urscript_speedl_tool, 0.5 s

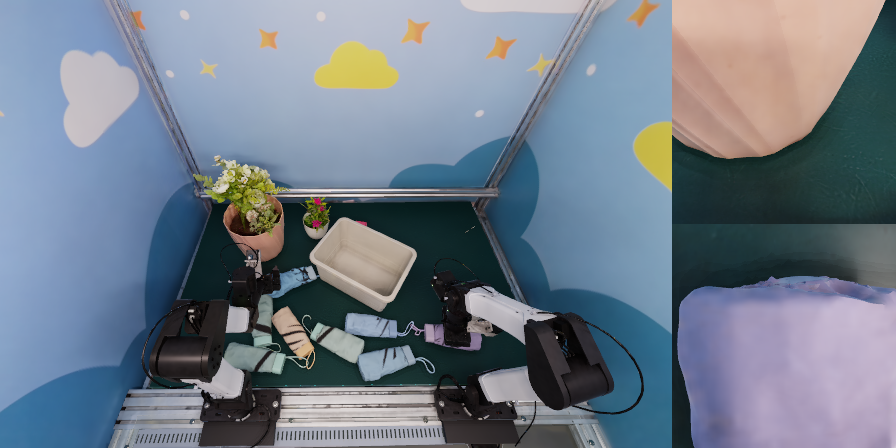R 362 872 309, 24 97 -3, -16 0 -99, 51. L -241 822 503, -1 45 89, 100 -1 2, 93. Camera 898, 1 76 65, 100 -1 0

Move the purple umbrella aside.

speedl(in_tool([0.000, 0.000, 0.000, 0.00, 0.00, 0.00]), a=5) # right
rq_move(228) # right
speedl(in_tool([0.000, 0.000, 0.000, 0.00, 0.00, 0.00]), a=5) # left
rq_move(0) # left
